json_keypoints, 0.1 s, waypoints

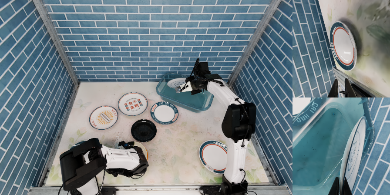R 558 -195 156, 57 22 -79, 74 29 61, 5. L 133 275 93, 35 78 -52, -24 -46 -86, 11. Camera -127 67 878, 64 -1 -77, -1 -100 0
{"right": {"points": [490.2, -222.0, 251.4, 549.2, -198.8, 148.7, 567.8, -191.5, 164.1]}, "left": {"points": [90.7, 181.2, 155.4, 129.3, 267.7, 80.2, 136.6, 281.9, 106.5]}}

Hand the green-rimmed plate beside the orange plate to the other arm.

{"right": {"points": [492.8, -219.8, 252.5, 555.3, -193.1, 153.1, 569.7, -187.3, 165.8]}, "left": {"points": [90.7, 181.3, 148.1, 126.7, 266.6, 70.3, 133.5, 281.7, 95.9]}}
